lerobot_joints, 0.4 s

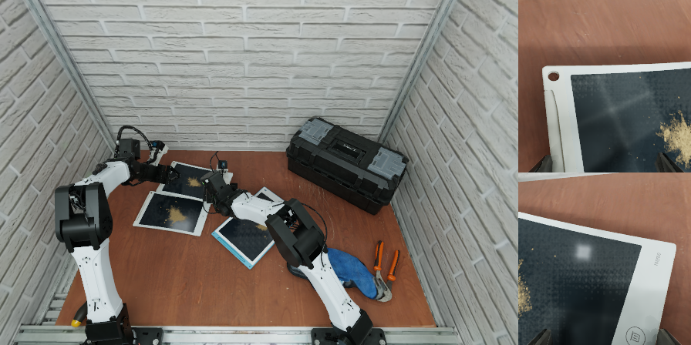R joints 45 137 103 -7 21 32, 487 89 68, 75 24 -62, 15 -97 -19, 70. L joints 7 126 96 -27 30 15, 540 279 82, 51 -45 -73, -38 -88 28, 71. Camera -122 -56 891, 64 0 -77, 0 -100 1
{"right_j1.pos": 44.6, "right_j2.pos": 137.0, "right_j3.pos": 102.8, "right_j4.pos": -6.9, "right_j5.pos": 21.0, "right_j6.pos": 31.6, "right_grip.pos": 75, "left_j1.pos": 7.1, "left_j2.pos": 126.2, "left_j3.pos": 95.6, "left_j4.pos": -27.5, "left_j5.pos": 29.8, "left_j6.pos": 15.2, "left_grip.pos": 76}

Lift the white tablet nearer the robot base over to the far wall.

{"right_j1.pos": 42.1, "right_j2.pos": 141.8, "right_j3.pos": 115.9, "right_j4.pos": -7.4, "right_j5.pos": 15.1, "right_j6.pos": 28.4, "right_grip.pos": 75, "left_j1.pos": 3.1, "left_j2.pos": 135.0, "left_j3.pos": 113.3, "left_j4.pos": -37.3, "left_j5.pos": 34.0, "left_j6.pos": 14.2, "left_grip.pos": 76}
